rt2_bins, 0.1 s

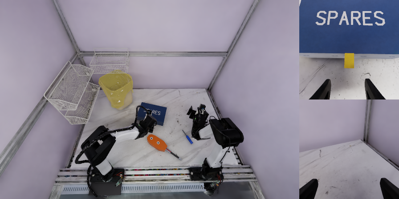R 421 -334 113, 93 -33 -15, -34 -94 -4, 93. L 317 54 73, 64 -16 -75, -26 -96 -2, 46. Camera -128 64 901, 64 -2 -77, -2 -100 2

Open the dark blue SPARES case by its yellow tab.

0 128 128 128 128 128 128 0 130 127 126 128 128 127 132
